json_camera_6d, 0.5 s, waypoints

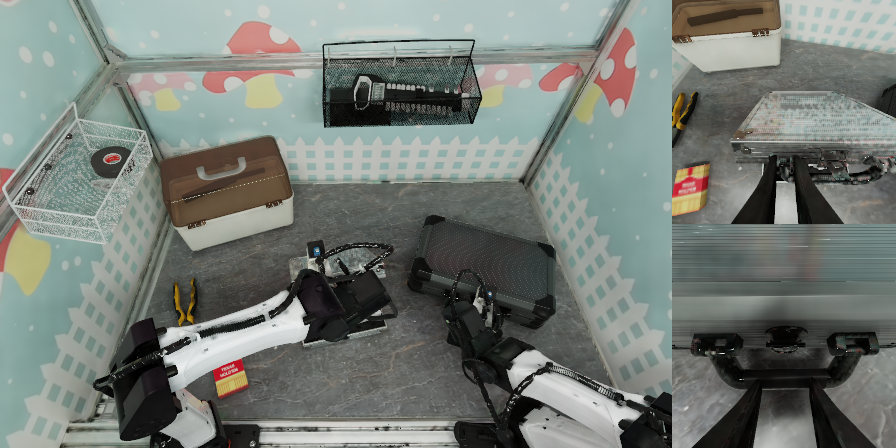R 319 232 883, 27 -11 96, 93 26 -24, 44. L -35 135 777, -17 -13 98, 97 -18 15, 15. Camera 883, -1 -62 -78
{"right": {"position": [0.319, 0.232, 0.883], "rotation": [0.227, -0.958, -0.173, 0.935, 0.264, -0.237], "gripper": 0.044}, "left": {"position": [-0.035, 0.135, 0.777], "rotation": [-0.152, -0.976, -0.157, 0.973, -0.176, 0.148], "gripper": 0.015}}

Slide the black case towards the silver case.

{"right": {"position": [0.325, 0.232, 0.907], "rotation": [0.231, -0.956, -0.181, 0.934, 0.270, -0.233], "gripper": 0.044}, "left": {"position": [-0.023, 0.216, 0.805], "rotation": [-0.155, -0.969, -0.195, 0.972, -0.185, 0.145], "gripper": 0.009}}
